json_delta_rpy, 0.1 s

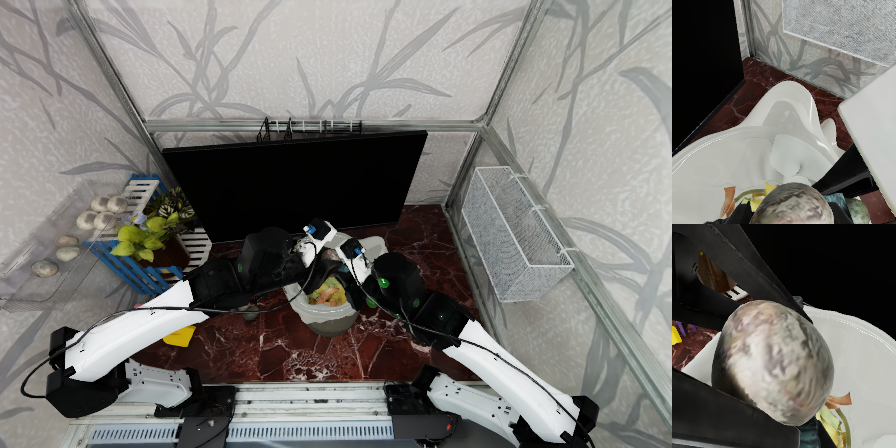R 211 -80 332, 63 66 -41, 72 -69 0, 23. L 220 -58 374, 51 -74 -43, -82 -58 2, 40. Camera -122 -65 894, 65 -1 -76, -1 -100 0

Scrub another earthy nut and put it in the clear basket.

{"right": {"position": {"x": 0.5, "y": 0.2, "z": 0.3}, "grip": 0.00}, "left": {"position": {"x": 8.0, "y": 9.3, "z": -0.8}, "rotation": {"roll": -0.3, "pitch": -0.1, "yaw": -0.1}, "grip": 0.00}}
